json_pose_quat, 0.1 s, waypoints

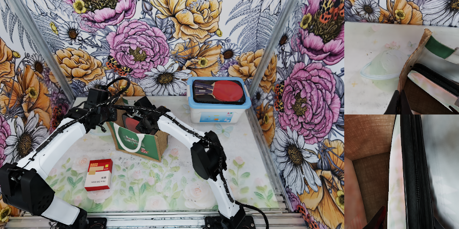R 413 68 135, 43 35 -83, 82 -54 19, 48. L 422 214 239, 72 3 -69, 4 -100 -1, 5. Camera -139 -67 879, 65 -1 -76, -1 -100 0
{"right": {"position": [0.413, 0.068, 0.135], "rotation": [0.049, -0.830, -0.476, -0.287], "gripper": 0.048}, "left": {"position": [0.422, 0.214, 0.239], "rotation": [0.011, -0.919, -0.015, -0.395], "gripper": 0.005}}

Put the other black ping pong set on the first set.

{"right": {"position": [0.415, 0.067, 0.137], "rotation": [0.051, -0.829, -0.475, -0.292], "gripper": 0.005}, "left": {"rotation": [0.009, -0.919, -0.010, -0.395], "gripper": 0.000}}
